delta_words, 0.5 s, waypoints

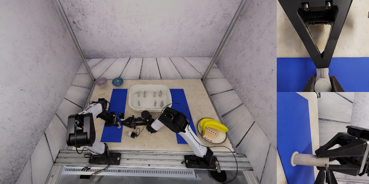R -142 798 389, -100 4 -5, -4 -100 1, 3. L -185 805 389, 49 87 -3, -2 -2 -100, 19. Camera 862, -3 76 65, 100 4 0

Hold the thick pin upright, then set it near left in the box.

R left 11 cw 1 close 3 L right 2 down 4 away 2 cw 1 close 13
